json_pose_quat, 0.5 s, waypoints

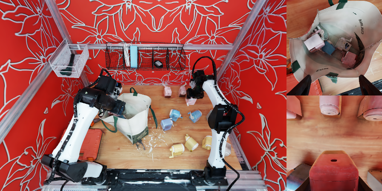R 488 -288 138, 25 3 -97, 3 -100 -2, 55. L 280 209 303, 43 -16 -89, -33 -94 1, 79. Camera -135 67 880, 65 0 -76, 0 -100 0
{"right": {"position": [0.488, -0.288, 0.138], "rotation": [0.012, -0.992, -0.012, -0.128], "gripper": 0.055}, "left": {"position": [0.280, 0.209, 0.303], "rotation": [0.043, 0.958, -0.161, 0.234], "gripper": 0.079}}

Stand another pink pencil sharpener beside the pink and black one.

{"right": {"position": [0.530, -0.330, 0.109], "rotation": [-0.011, -0.987, 0.072, -0.146], "gripper": 0.014}}
